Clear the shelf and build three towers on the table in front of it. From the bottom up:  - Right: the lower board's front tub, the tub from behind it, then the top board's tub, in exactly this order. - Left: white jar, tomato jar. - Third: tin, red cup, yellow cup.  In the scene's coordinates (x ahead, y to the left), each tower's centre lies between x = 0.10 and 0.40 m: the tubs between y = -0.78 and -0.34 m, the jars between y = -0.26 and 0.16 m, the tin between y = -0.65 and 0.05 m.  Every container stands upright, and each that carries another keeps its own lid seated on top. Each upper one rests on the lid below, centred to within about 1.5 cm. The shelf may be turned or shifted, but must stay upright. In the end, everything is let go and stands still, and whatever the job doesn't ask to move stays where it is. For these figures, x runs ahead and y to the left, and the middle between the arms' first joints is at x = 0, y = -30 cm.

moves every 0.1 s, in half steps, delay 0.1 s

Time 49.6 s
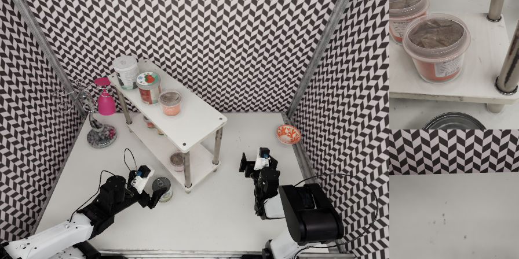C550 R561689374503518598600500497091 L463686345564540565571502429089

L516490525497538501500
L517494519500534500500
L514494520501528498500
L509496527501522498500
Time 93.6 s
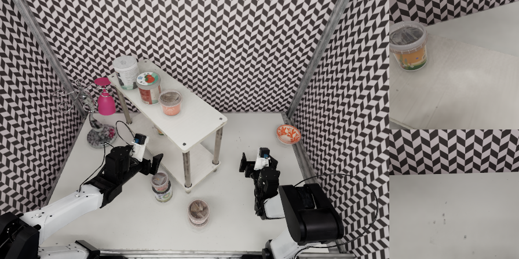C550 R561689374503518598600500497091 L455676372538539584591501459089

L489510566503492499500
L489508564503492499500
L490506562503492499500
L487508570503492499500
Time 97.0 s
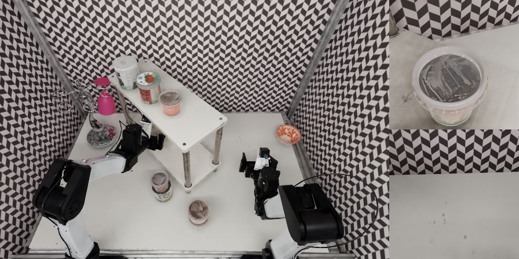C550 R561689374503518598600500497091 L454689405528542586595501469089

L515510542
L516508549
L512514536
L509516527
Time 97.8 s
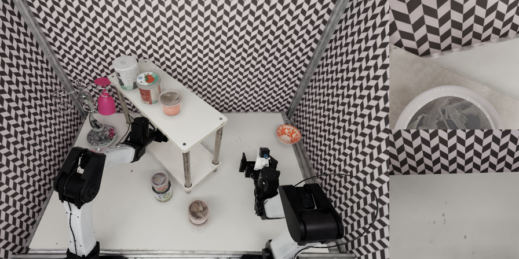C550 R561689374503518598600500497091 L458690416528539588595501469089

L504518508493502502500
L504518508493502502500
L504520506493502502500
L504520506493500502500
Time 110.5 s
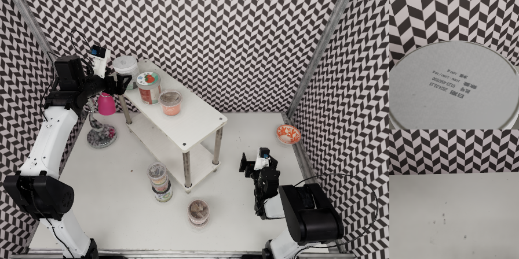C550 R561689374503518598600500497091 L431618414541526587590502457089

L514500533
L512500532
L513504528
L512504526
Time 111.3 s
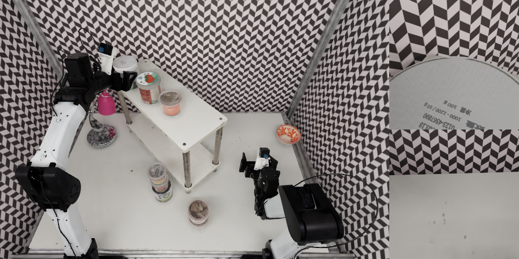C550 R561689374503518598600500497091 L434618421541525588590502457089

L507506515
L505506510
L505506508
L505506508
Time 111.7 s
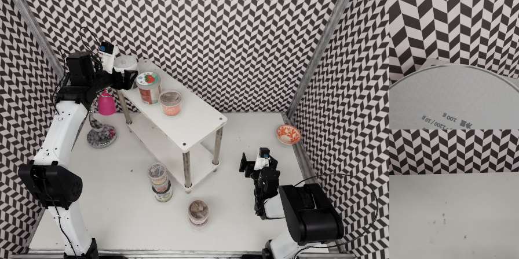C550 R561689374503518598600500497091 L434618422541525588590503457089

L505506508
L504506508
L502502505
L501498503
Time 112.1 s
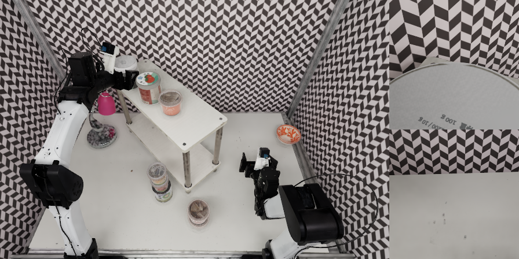C550 R561689374503518598600500497091 L434620422540526588591501459089

L502494501
L502494501
L500494500
hold
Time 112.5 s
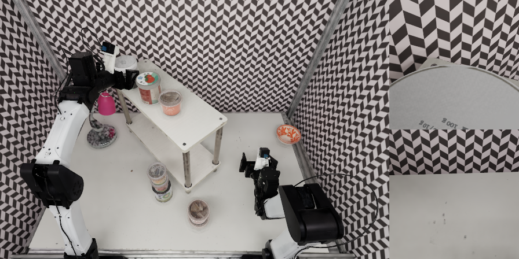C550 R561689374503518598600500497091 L434619423540525588591501459089

hold
hold
hold
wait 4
L500502500497502501460
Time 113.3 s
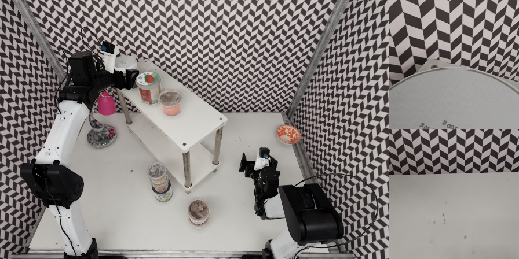C550 R561689374503518598600500497091 L434619423540525588591501459087

L500502500497502501460
L501502498497502501460
L501502496498502499460
L501502496500502500460
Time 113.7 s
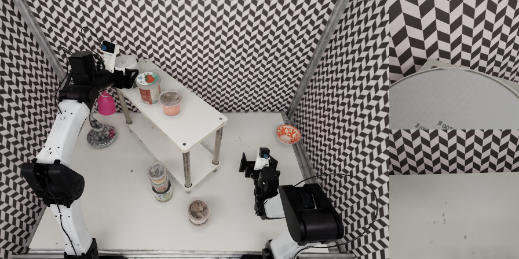C550 R561689374503518598600500497091 L435618423540525588591501459084

L500498489496502500490
L499496480491502501490
L488470464496500500490
L476448451500496500490
L463438433506490500490
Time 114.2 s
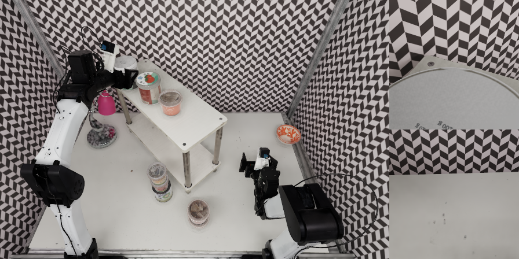C550 R561689374503518598600500497091 L435618421541528587591499458084

L449428413511486500490
L442418402517482500490
L454416428522486499490
L457432431523484500490
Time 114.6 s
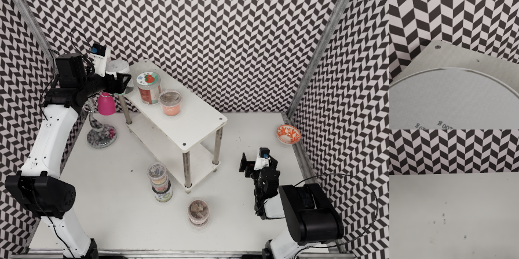C550 R561689374503518598600500497091 L428615409536530588593499463084

L457456431523482500490
L454478423522478499490
L459480427526478499490
L465478432530480498490
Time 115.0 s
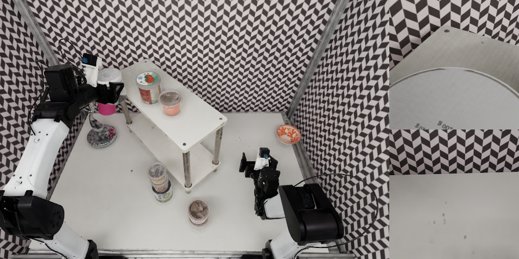C550 R561689374503518598600500497091 L424619399530529591595500468084

L473492439528482500490
L481502453526484499490
L488508462526486499490
L498514465527488497490
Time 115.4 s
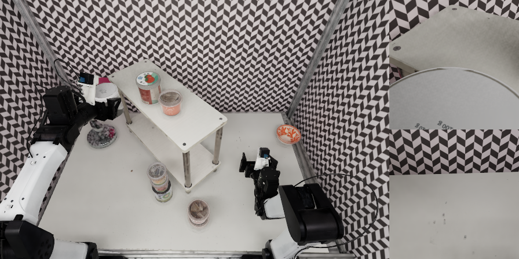C550 R561689374503518598600500497091 L422630390525529593597501474084

L498490476527490497490
L502488477527492497490
L502488477529492498490
L505508470527492497490
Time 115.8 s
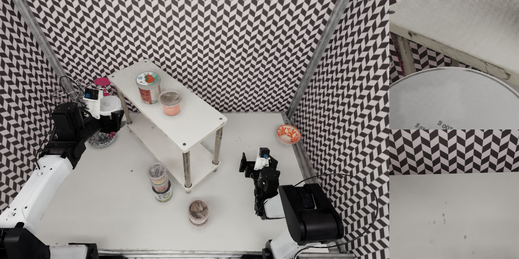C550 R561689374503518598600500497091 L423640387523528593597501476084

L505496476524494498490
L503496480525494496490
L503496480527492497490
L507514475525492496490
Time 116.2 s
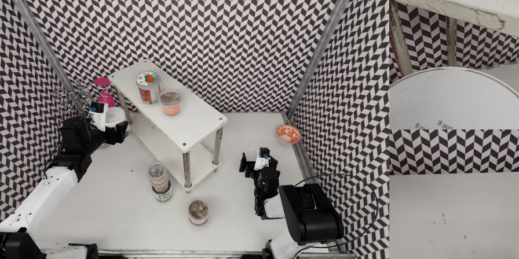C550 R561689374503518598600500497091 L424651383522528593597501476084

L504496482525494496490
L504496484525492496490
L502496484527492495490
L506514477527492495490
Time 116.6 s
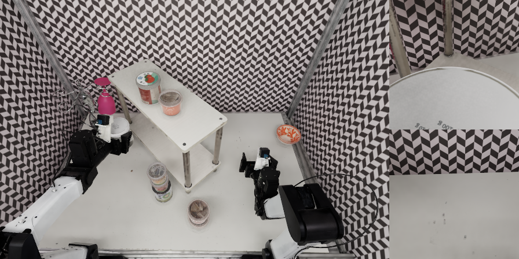C550 R561689374503518598600500497091 L427661380522528593597501477084

L502498484525494494490
L502496488525492494490
L503494491528492493490
L507518486525494494490
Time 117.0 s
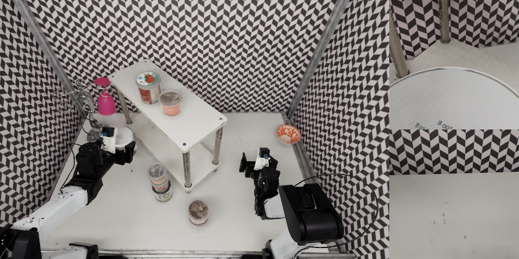C550 R561689374503518598600500497091 L428670376522526594597501477084

L506540483521494495490
L505544487521494495490
L506536489524492494490
L501498498526492493490
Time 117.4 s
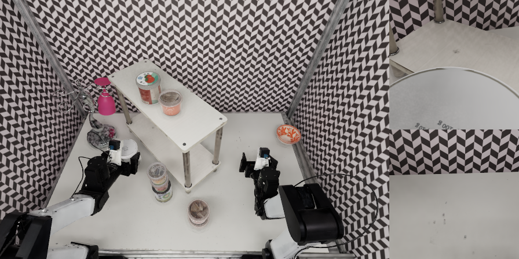C550 R561689374503518598600500497091 L431689371522530593597501476084

L500492500526492493490
L499494502528492493490
L501516496524494494490
L500508496519496494490
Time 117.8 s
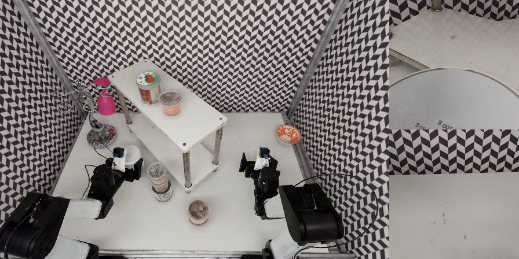C550 R561689374503518598600500497091 L432697370522529593597501477084

L496488500522494493490
L495470509526494493490
L495482507522494493490
L496494500515496495490
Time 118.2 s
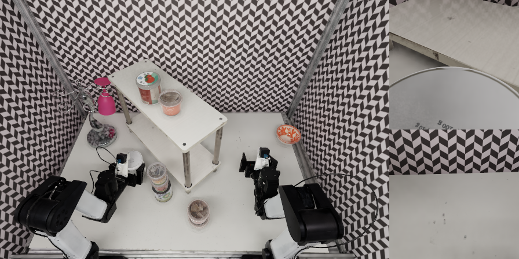C550 R561689374503518598600500497091 L433702370522528594597501477084

L496486499515496495490
L496480500515496495490
L496480500515496495490
L494484498510496495490
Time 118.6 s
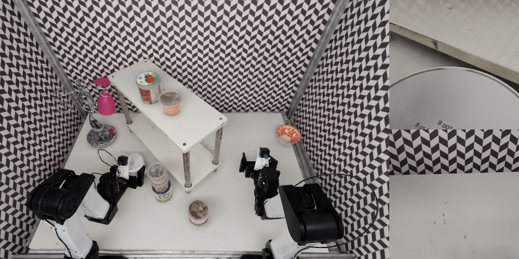C550 R561689374503518598600500497091 L432705370522528594597501477084

L494488498510494497490
L493492495508494496490
L493492495506494496490
L493492495505496498490
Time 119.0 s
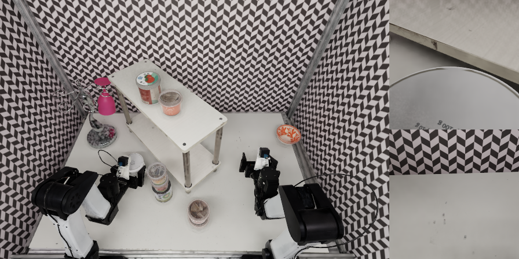C550 R561689374503518598600500497091 L433705370522526594597501477084

L493492495503496497490
L493492495503496497490
L493492495503496497490
L493492495505494498490
L493492495504496500490
L494492498
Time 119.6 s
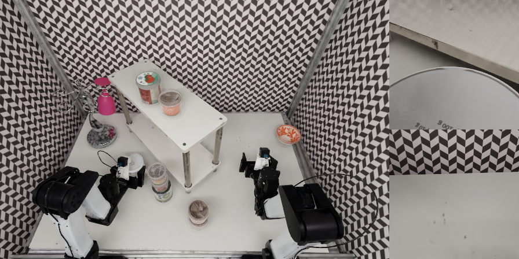C550 R561689374503518598600500497091 L432705370521526594598501478084

L498492499
L499492502
L499492502
L501492503
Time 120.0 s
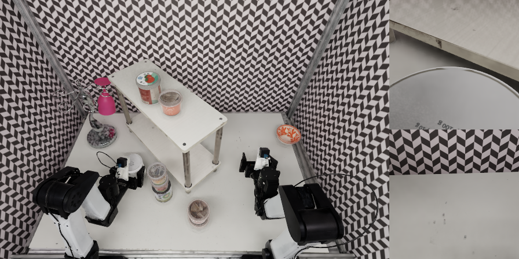C550 R561689374503518598600500497091 L432705370520525595598501479084

L501494503
L502494501
L502496501
hold
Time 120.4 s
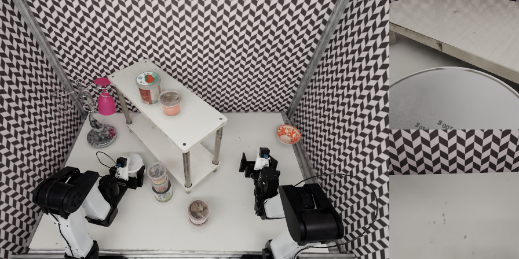C550 R561689374503518598600500497091 L432705370520525595598501479084

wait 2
L502498501500500500514
L502498501500500500507
L502498501500500500506
hold
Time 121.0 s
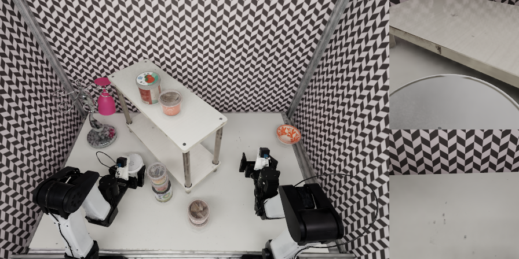C550 R561689374503518598600500497091 L432703370521523595598501479089

L498506499
L498508499
L496522488484500503500
L495536479473500505500
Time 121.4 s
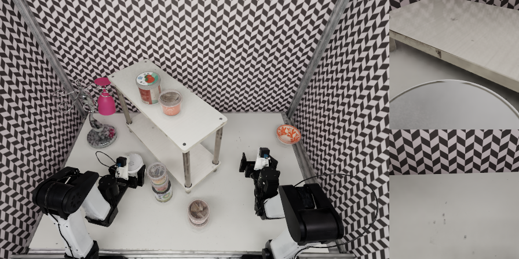C550 R561689374503518598600500497091 L432703370521524595598501479089

L492520463468500505500
L491508448464502506500
L495482445466506507500
L500470449468510505500
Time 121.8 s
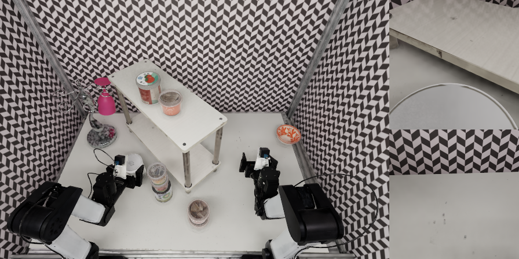C550 R561689374503518598600500497091 L431693365521527594598501478089

L509460465468516505500
L519448483471522504500
L523436500473526505500
L521432506477528504500
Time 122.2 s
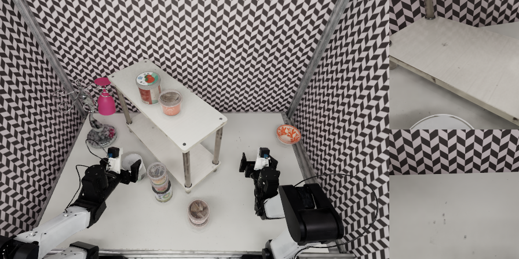C550 R561689374503518598600500497091 L434675365529529591595500470089

L523434508476530506500
L524432509476532506500
L526426512478532507500
L527428514478532507500
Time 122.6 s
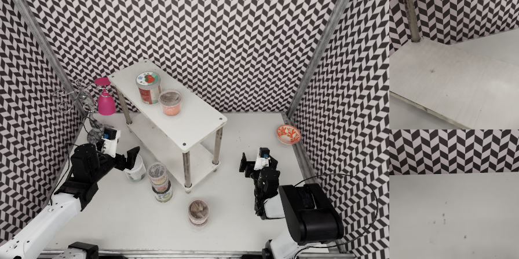C550 R561689374503518598600500497091 L436658369538531587592500460089

L525438513476532506500
L525442513475532506500
L523440513475532506500
L525436513474532507500
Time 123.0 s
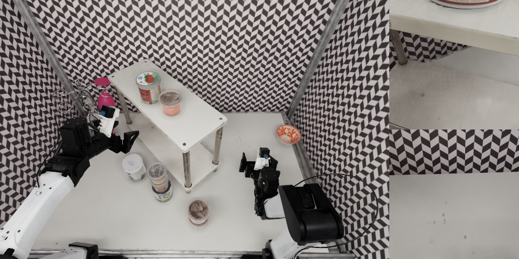C550 R561689374503518598600500497091 L439641374548536580586500449089

L523436513476532508500
L521438512474532507500
L519442513478528507500
L517442517481526506500
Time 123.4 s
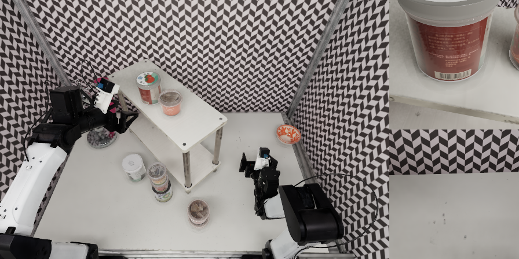C550 R561689374503518598600500497091 L442622379556540573579501438089

L512456519489518502500
L506464524496512500500
L501496513493508502500
L500512511493506502500
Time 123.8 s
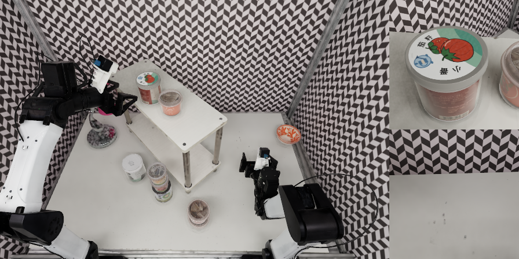C550 R561689374503518598600500497091 L444611383560539570575503434089

L498524506491504501500
L498524506491504501500
L497522508492504499500
L497522508494504500500
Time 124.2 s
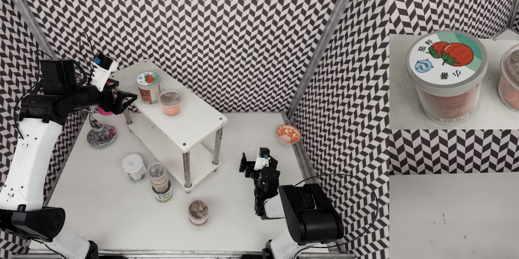C550 R561689374503518598600500497091 L444611382560540569575502434089

L499518508494504500500
L502512505
L502506501
hold
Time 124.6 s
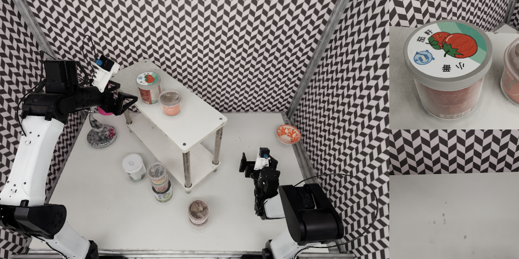C550 R561689374503518598600500497091 L444615384561543567574500432089

L499492497
L501492498
L500492500
L500494500
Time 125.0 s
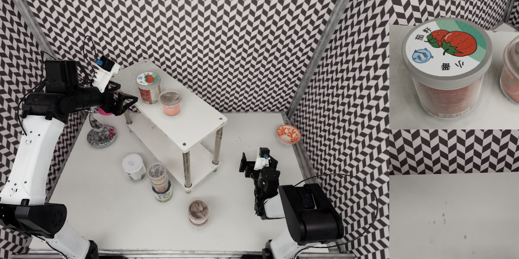C550 R561689374503518598600500497091 L444614383561542567573500432089

L500494500
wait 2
L505502510504498500500
L509502522506496500500
L524520539504496500500
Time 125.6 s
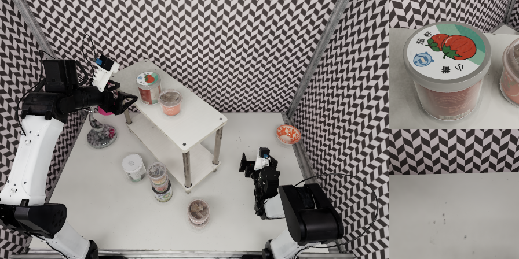C550 R561689374503518598600500497091 L444613384561541568574502432089

L538538554
L536546552
L539548557494496500500
L533540555494494500500
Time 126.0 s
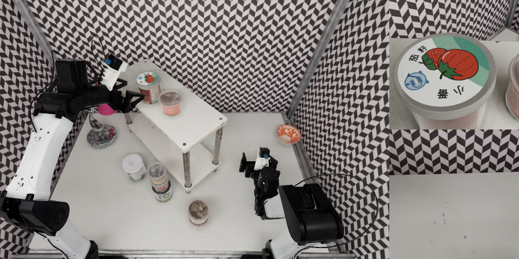C550 R561689374503518598600500497091 L449617390562540568573503432089

L537528550496494499500
L532516540
L524506534
L519500530
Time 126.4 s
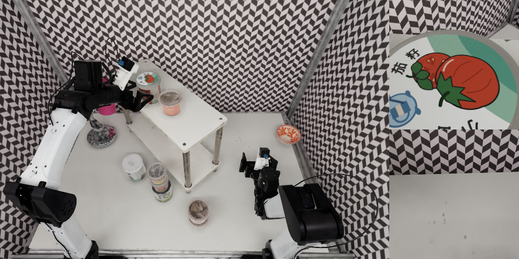C550 R561689374503518598600500497091 L454622395561543567573501432089

L517500530
L518506526501498498500
L519508524
L516508521
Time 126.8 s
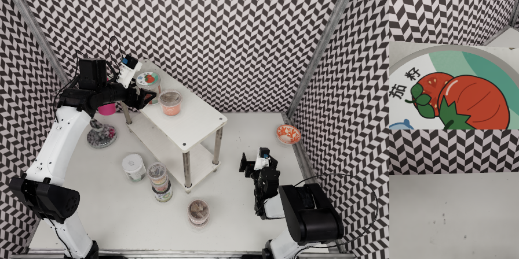C550 R561689374503518598600500497091 L456622399561542567573502432089

L517508519
L517508519
L514504520
L511504517
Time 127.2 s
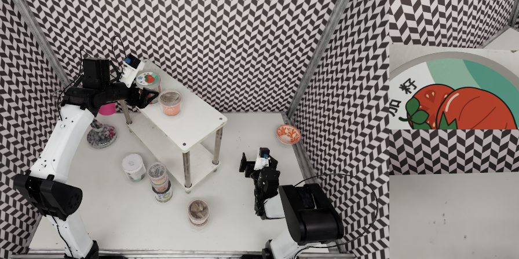C550 R561689374503518598600500497091 L458623400562542567573502432089

L508504514
L505504508
L505504508
L505504508
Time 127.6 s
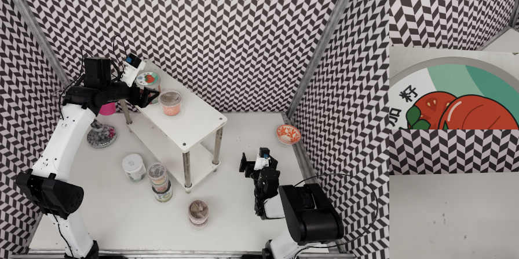C550 R561689374503518598600500497091 L458623401561541567573502432089

L505504508
L504504506
L502504505
hold
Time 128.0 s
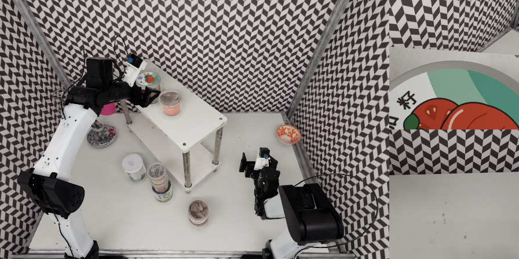C550 R561689374503518598600500497091 L459623402561542568574501433089

hold
hold
hold
hold
L501500498500500500460
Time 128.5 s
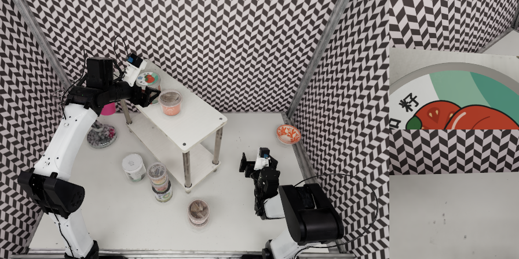C550 R561689374503518598600500497091 L459623402561541568574501433089

L501500498500500500460
L498500499499500502460
L498500499499500502460
L498500499500500500460
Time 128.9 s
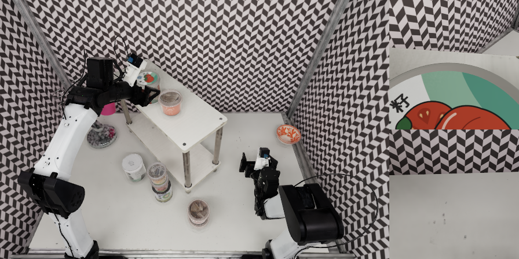C550 R561689374503518598600500497091 L459623402561541568574501433081

L495498490495502502490
L490496481490502503490
L474474473493498502490
L459454466497494501490
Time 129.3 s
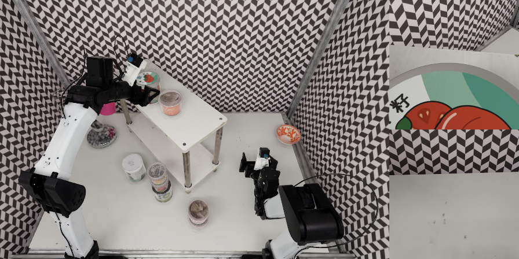C550 R561689374503518598600500497091 L458623400560544566574499433081

L439442463504486500490
L420436462511480498490
L412432455516476497490
L413438440518472496490
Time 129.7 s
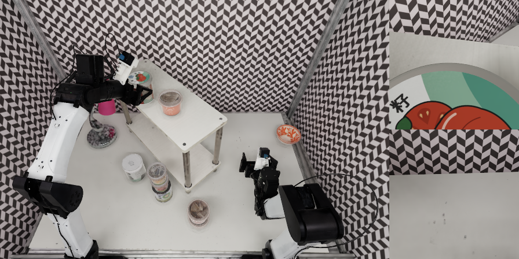C550 R561689374503518598600500497091 L447620396553546571580499441081

L417446435523470496490
L425456436523470496490
L435478446523470496490
L443496453523470496490
